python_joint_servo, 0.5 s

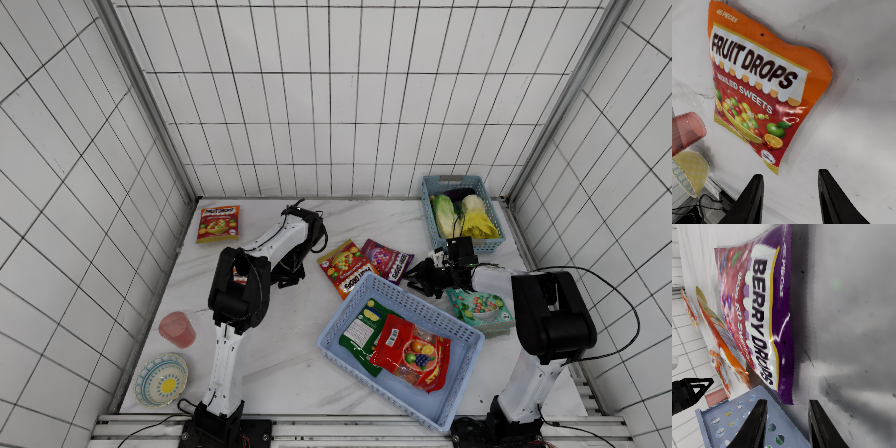R joints 6 107 56 -7 -39 48, 389 -151 34, 33 68 -66, -35 -56 -75, 32. L joints -23 128 106 -88 -24 -42, 353 231 70, -13 49 -86, 22 -84 -50, 36. Camera -126 55 890, 65 0 -76, 0 -100 0
right.servo_j([0.111, 1.866, 0.970, -0.119, -0.688, 0.846])
right.gripper.move(0.032)
left.servo_j([-0.401, 2.239, 1.855, -1.538, -0.416, -0.734])
left.gripper.move(0.036)

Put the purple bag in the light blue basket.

right.servo_j([0.118, 1.877, 0.972, -0.100, -0.632, 0.843])
